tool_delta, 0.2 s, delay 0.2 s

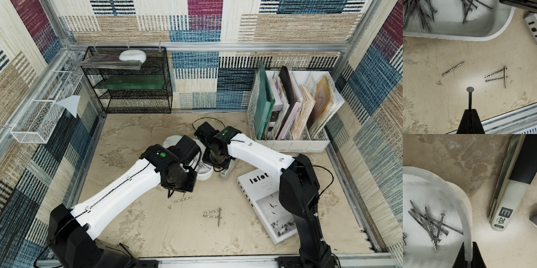R 55 787 475, -4 96 27, 94 13 -32, 5. L -54 710 338, 17 97 18, 96 -12 -26, 2. Camera 886, 0 78 62, 100 0 0

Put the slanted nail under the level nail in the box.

R500500500500500500495 L633435526503525459498
